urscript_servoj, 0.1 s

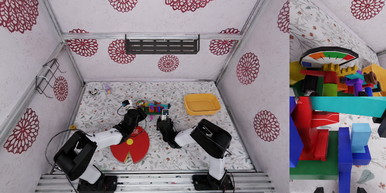R joints 46 111 41 38 40 23, 373 -69 47, 92 3 -40, 3 -100 -1, 36. L joints -37 88 39 27 -14 -55, 371 73 153, 87 -36 -34, -1 -70 71, 42. Camera -129 61 885, 64 -1 -77, -1 -100 0
servoj([0.7994, 1.9437, 0.7167, 0.6662, 0.6923, 0.4081]) # right
rq_move(148) # right
servoj([-0.6506, 1.5309, 0.6799, 0.4745, -0.2502, -0.9585]) # left
rq_move(132) # left

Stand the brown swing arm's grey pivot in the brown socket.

servoj([0.8524, 1.8326, 0.6479, 0.5916, 0.7450, 0.4472]) # right
rq_move(147) # right
servoj([-0.6771, 1.3992, 0.5966, 0.3764, -0.2772, -0.9651]) # left
rq_move(130) # left
